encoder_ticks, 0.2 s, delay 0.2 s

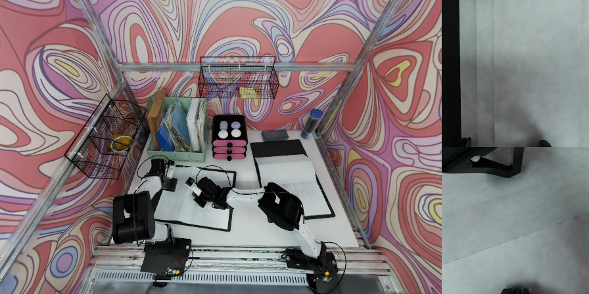R joints 66 128 82 6 -1 0, 238 226 32, 30 71 -64, 92 -40 -1, 1. L joints 15 80 36 -22 3 19, 282 366 28, 41 5 -91, -7 -99 -9, 43. Camera -143 38 891, 63 8 -77, 9 -100 -2
2795,3505,2979,2117,2035,2046,1,2220,2955,2458,1793,2082,2267,43

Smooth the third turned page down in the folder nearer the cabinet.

2800,3519,2969,2146,2048,2060,1,2219,2973,2445,1818,2066,2254,43
